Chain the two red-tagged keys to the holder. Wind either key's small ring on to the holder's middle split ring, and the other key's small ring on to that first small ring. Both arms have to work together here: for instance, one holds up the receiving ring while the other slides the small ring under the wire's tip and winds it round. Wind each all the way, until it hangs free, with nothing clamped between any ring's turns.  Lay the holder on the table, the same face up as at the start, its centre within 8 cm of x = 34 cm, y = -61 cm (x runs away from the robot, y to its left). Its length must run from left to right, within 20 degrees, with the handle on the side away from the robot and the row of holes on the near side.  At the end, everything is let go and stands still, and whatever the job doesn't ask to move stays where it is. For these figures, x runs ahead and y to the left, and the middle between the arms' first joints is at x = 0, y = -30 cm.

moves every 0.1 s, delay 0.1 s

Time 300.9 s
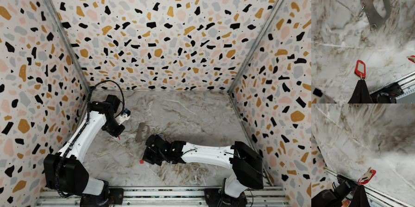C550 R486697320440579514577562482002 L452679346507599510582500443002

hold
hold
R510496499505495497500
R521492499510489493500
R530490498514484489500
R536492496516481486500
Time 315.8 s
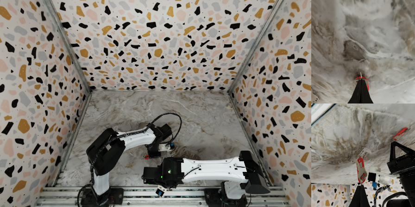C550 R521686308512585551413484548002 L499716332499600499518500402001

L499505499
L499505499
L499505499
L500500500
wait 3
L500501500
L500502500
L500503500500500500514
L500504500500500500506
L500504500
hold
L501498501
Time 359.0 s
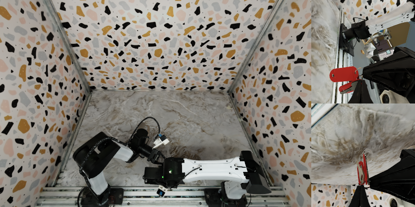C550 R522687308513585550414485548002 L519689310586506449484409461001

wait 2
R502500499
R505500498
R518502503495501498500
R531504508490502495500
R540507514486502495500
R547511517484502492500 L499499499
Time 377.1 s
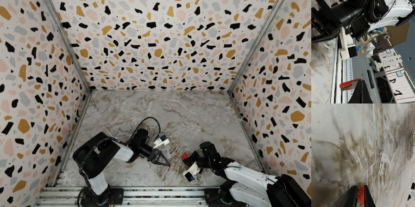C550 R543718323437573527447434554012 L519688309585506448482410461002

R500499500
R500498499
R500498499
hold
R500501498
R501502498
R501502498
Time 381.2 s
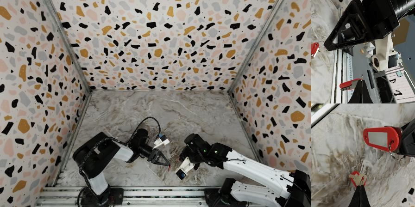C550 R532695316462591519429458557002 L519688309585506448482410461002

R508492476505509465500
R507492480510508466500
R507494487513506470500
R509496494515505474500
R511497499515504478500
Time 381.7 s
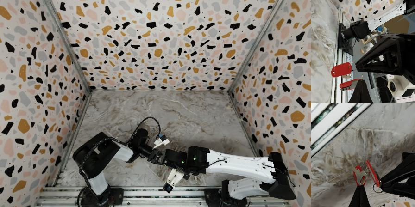C550 R526690306490596526420477555002 L519688309585506448482410461002

R514499502511503483500
R512499505511501486500
R510500506511500487500
R505500505511498487500
R503500504511497487500
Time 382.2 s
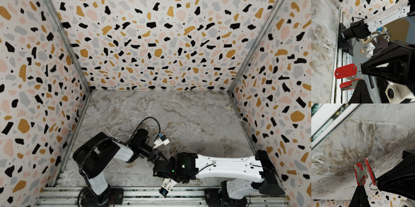C550 R524688306502592538418480554002 L519688309585506448482410461002

R505500505511497487500
R506500506510497488500
R507500507510497489500
R508500507508498490500
R509501506506499491500
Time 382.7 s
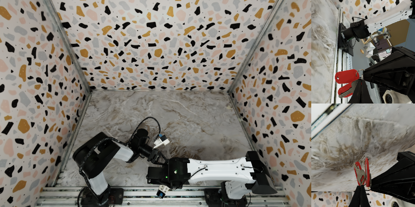C550 R522687306507588547415480549002 L519688309585506448482410461002

R509501505505499492500
R510502504504499492500
R509502504503499492500
R509502504503499493500
R508502503502499493500
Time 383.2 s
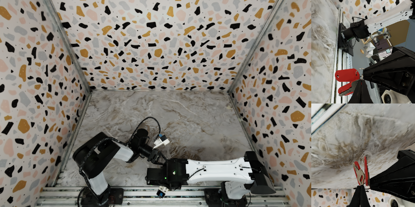C550 R522687307509587549415481549002 L519688309585506448482410461002

R507501502502499495500
R506501501501499496500
R504501500
R502501500
R501502499
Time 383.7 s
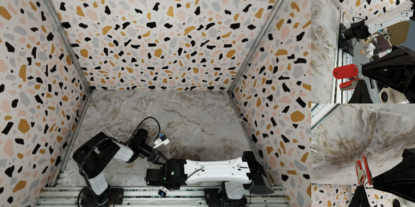C550 R524687307512585551414483548002 L519688309586506449483410461002

R501502499
hold
hold
hold
hold
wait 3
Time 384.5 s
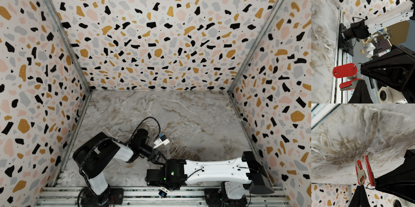C550 R524688307513585551414484548002 L519688309585506448483410461002

hold
L501501500
L502503501
L503504501
L504505502
L505506500
L506506499
L506503499
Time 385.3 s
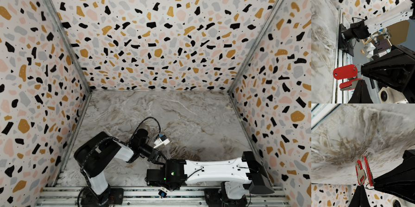C550 R524688307513585551414484548002 L519688309585506448482410460002

L506501499
L506502499
L506502500
L506503500
L506503500
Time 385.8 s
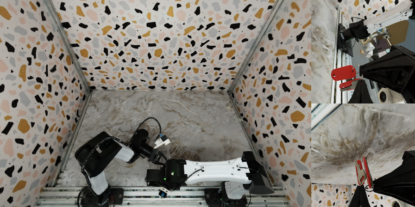C550 R524688307513585551414485548002 L520688309585505448481410461002

L505503500
R498499501 L505504501
R498499501 L505504501
R498499501 L504504501
R497499501 L503503501
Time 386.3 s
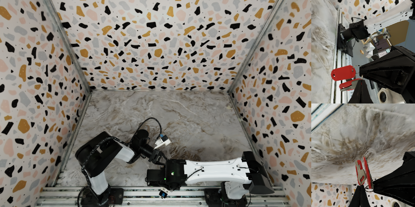C550 R525688307514585550414486548002 L521688308585505448481410460002

R496499501 L502502501
R496499502 L502501501
R497499502
R497499501
R498499501
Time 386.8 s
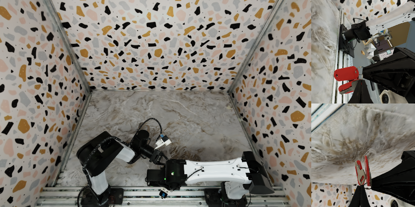C550 R525688307514585550414486548002 L521689309586506449483410461002

R498499501
R498499501
R498499501
R498499501
R498499501
R498499501
R498499501
R498499501
R498499501
R498499501
R498499501
R498499501
R498499501
R498499500 L499500499
R498499500 L499501499
R498499501 L499502499
R498499501 L498502499
R498499501 L498502499
R498499500 L498502499
L499502499
L499502499
L499502499
L499502499
L499502499
L499502499
L499502499
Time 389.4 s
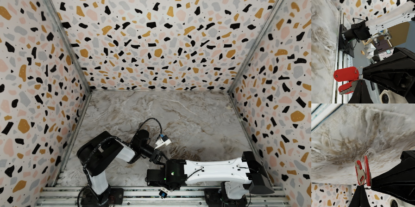C550 R525688307514585550414485548002 L521689309586506449483410461002

L499502499
L500502499
L500502499
L500502499
L500502499
L500502499
hold
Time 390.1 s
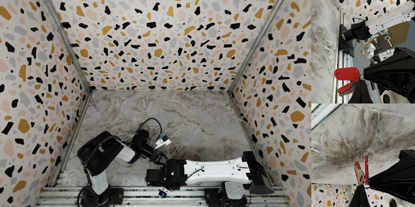C550 R524688307513585551414485548002 L521689309586506449482410460002

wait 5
L500500499
L500499499
L500498500
L500497500
L500497501
L500497501
L500497501
L500497501
L500497501
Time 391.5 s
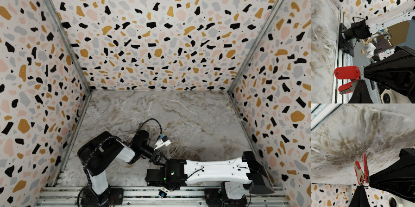C550 R524688307513585551414485548002 L521690308585506448483410461002

L500496501
L500496501
L500497501
L500497501
L500497501
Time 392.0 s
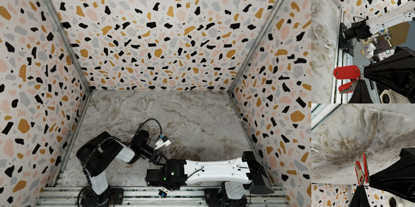C550 R524688307513585551414485548002 L521689308586506449484409462002

L500497501
L500497501
L500498501
L500498501
L500498501
L500498501
L500498501
L500498501
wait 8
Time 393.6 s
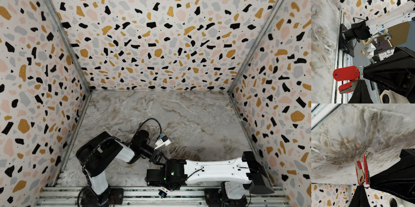C550 R524688307513585551414484548002 L521689309586506449483410461002

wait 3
L500500500
L499500500
R501501500498496498500 L499501500501501500499
R501500500497492496500 L499501499502501499499
R501501499496488495500 L499502499
R500501498495486494500 L499502498502500500499
R501502499495486494500 L499503498
R501502500495486493500 L499504498502500501499
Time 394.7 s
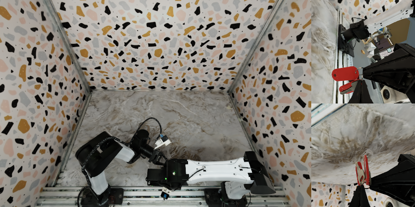C550 R524687307511586550408489539002 L521688308585506448480412457002

R501503500495486493500 L499505498502499502499
R501504500495485492500 L499506498502499502499
R502504501497489494500 L500505498
R502504501498494496500 L501504499499499503499
R503504501498497497500 L503504499498499503499
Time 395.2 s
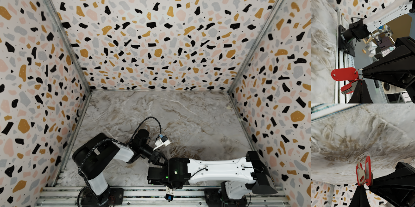C550 R523687306508587548403496524002 L520688308585507448478414453002

R503503501498499498500 L504504499498499503499
R503503501 L504504499498499503499
R503503501 L504504499498499503499
R502503501 L503503498498499503499
R502503500 L503503498498500503499
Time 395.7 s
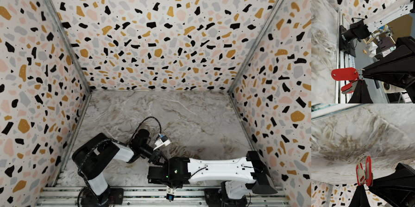C550 R524687307509588547403498522002 L520688308586508449480414453001

R501502500 L502503497498500502499
L502502498
L501501498
L500501498
hold
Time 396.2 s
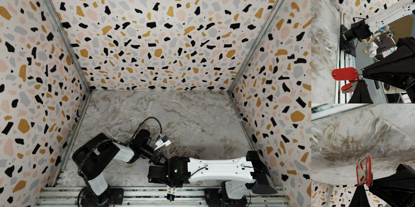C550 R524688307509588546403499522002 L521689308586508449481413454001

hold
hold
L500501499
L500502499
L500503499
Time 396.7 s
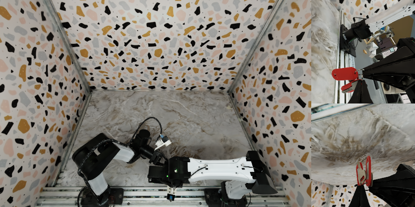C550 R524688307510588546403499522002 L521689308586508449482413455001

L499503499
L499503499
R498500501 L499503499
R498500501 L499503499
R498500501 L499503499
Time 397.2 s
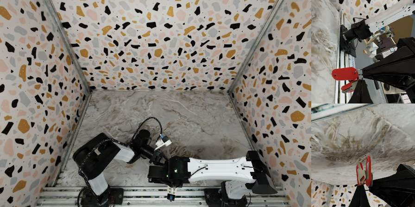C550 R525688307510588546403499522002 L521689308586508449481413454001

R498500500 L498503498
R498500500 L498503498
R498500500 L498503498
R498500501 L499503499
R498500501 L499502499
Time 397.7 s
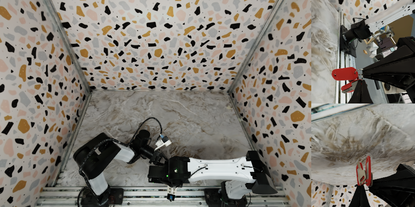C550 R525688307510588546403499523002 L521689308586508449481414453001

R498500501 L499503499
R498499501 L499502499
R498499501 L499502499
R498499501 L499502499
R498499501 L499502499
L499502499
L499502499
R498499500 L499502499
L499502499
R498499501 L499502499
L499502499
hold
L501500503
R503501497 L502499505
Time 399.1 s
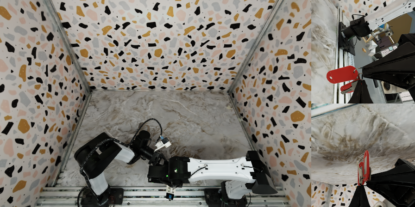C550 R523687308508587548403496522002 L521690306584508447480412456001

R505501496498500497500 L502498506502497500499
R506501495498500497500 L502498506502497500499
R505501496498500497500 L502498506
R505501496498500497500 L502499505
R505501497498500497500 L502498505
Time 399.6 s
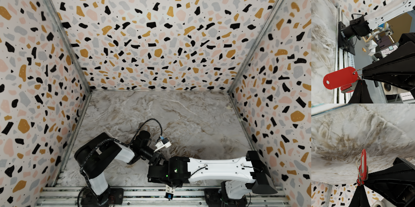C550 R523687308507587549403495522002 L520690306584508447480413455001

R505501497498500497500 L502498505
R504501497498500498500 L502498505
R504501498 L502498503
R503501498 L502498503
R502500499 L501498503
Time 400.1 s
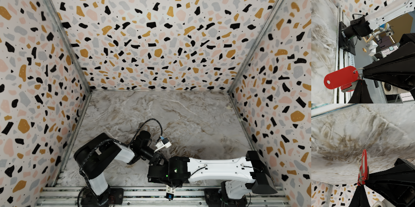C550 R524688307509588548403497522002 L521690306585508448481413455001

L501498502
R498500501
R497500501
R497500500
R497500500
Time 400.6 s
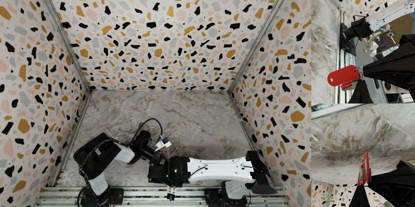C550 R525688307510588547403499522002 L521690307585509448481413454001

R497500501
R498500501
R498500501
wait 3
L500498501502501499499
L500498501503501499499
L500498501504501499499
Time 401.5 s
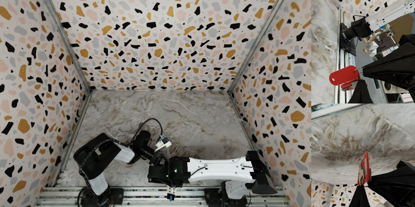C550 R524688307510588547403499522002 L521690307585509448481413454001

L500499501504500499499
L500499500503500499499
hold
hold
hold
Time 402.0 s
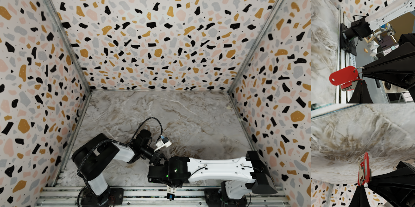C550 R524687307510588547403499522002 L521690307585510448481414452002

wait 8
L501499501
hold
hold
hold
L501500501
hold
hold
L500501501
hold
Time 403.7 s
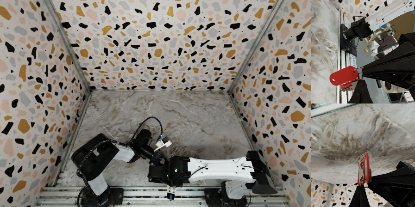C550 R525687308510587548403499523002 L521689308585510448480415451002

L500501501
L500502501
L500502501
L500502501
L500502501
R499501499 L500502501
R499501499 L500502501
R498501499 L499502500
R498501499 L499502500
R498501499 L499502500
R498501499 L499502500
R498501499 L499502500
R499501499 L499502500
R499501499 L500502500
R499501499 L500502500
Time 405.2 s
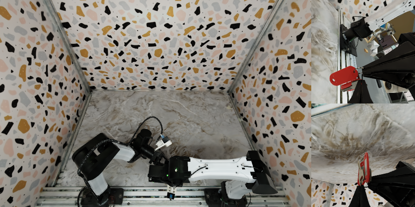C550 R525687308510587548403498523002 L521689308585509448479415451002

hold
hold
hold
hold
hold
hold
hold
L499501500
hold
hold
L498500500
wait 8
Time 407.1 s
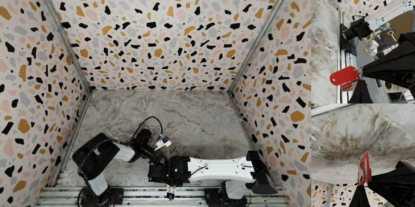C550 R524687308509587548403498523002 L521690308585509447479415452002

hold
hold
hold
hold
hold
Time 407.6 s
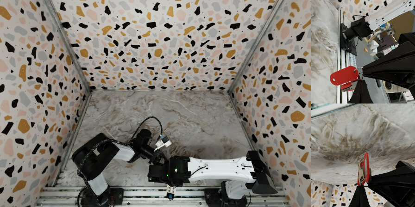C550 R524687308509588547403497523002 L521690307585509448480415452002

hold
hold
hold
L500499501
L499499501
L499498500
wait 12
L499500500
hold
L498501500
L498501500
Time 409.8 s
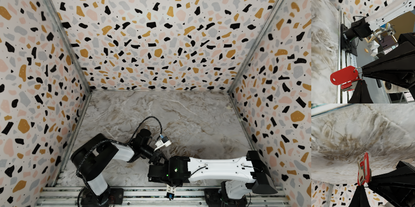C550 R524688308509588547403498523002 L521689308585510449480415451002

L498501499
R503497504 L499502493499503501499
R503496505503501499500 L499503492498504501499
R503496505503501499500 L499503492497504501499
R503496505503501499500 L499505492496504502499
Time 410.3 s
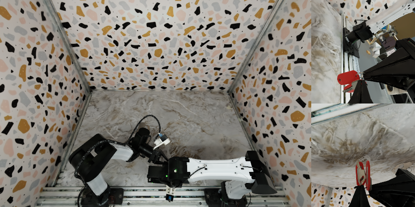C550 R523689306508589544403498522002 L520688310587510451480418447002

R503496505503500499500 L499504492495504502499
R503497504 L499504492496504502499
R503497503 L499503494496503501499
R502498502 L499502496497502501499
R502498501 L500502497
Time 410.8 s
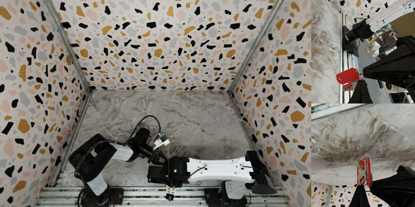C550 R524688307509588547403498522002 L520689309586510450481416450002

L500501498
hold
hold
hold
hold
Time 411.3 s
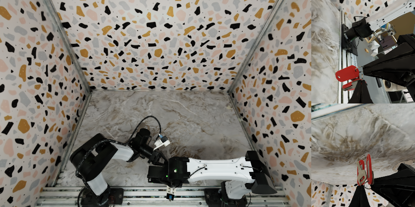C550 R524688307509588547403498522002 L520690308585510449481415451002

R500499500500497499500 L500500499
R499499500499493497500 L500500499502500500499
R499499500499490496500 L500501498
R499499500499489495500 L500502497503499501499
R499499499499491496500 L501501498
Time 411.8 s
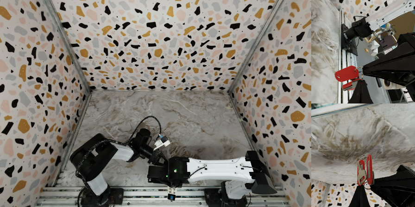C550 R524688307509588547401502517002 L520690308585510449480415451002

R499499500500494498500
R499499500500497499500 L502500501502498501499
L502500502502498501499
L502499502502498501499
L502499502502497501499
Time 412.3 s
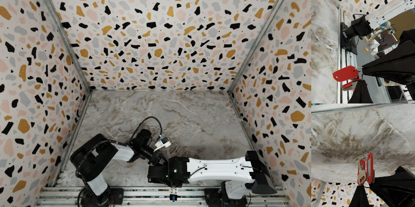C550 R524688307509588547401505511002 L520690307584511447480415451002

L502499503502497500499
L502499503502497500499
L501499503502498500499
L501499502
hold
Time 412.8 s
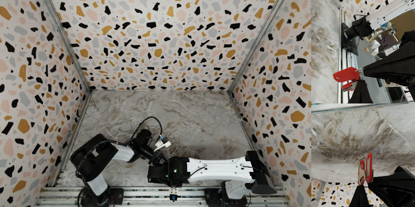C550 R524688307509588547401505511002 L520690307585511449481415450002

hold
hold
hold
hold
hold
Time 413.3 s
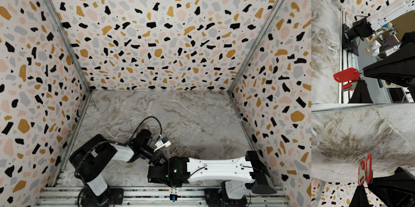C550 R524688307509588547401505511002 L521690308586512449482416449002

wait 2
L500499499
hold
L500498499
hold
L501499499
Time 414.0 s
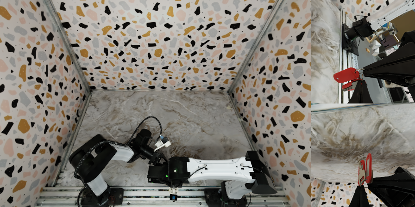C550 R524688307509588547401505511002 L521690307585512449481416449002

hold
hold
hold
hold
hold
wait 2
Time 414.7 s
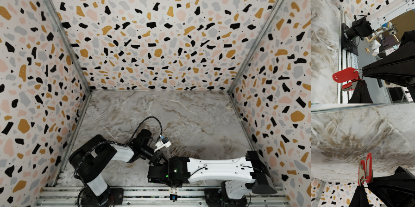C550 R524688307509588547401505511002 L521690307585512449482415450002

hold
hold
hold
hold
hold
hold
L501500501
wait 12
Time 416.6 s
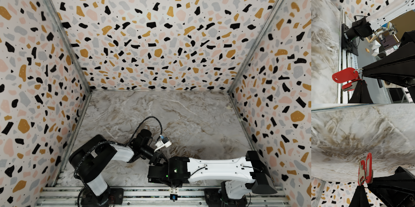C550 R524687307509587548401505511002 L521689307585512449481416449002

hold
L501500501
hold
L501501501
hold
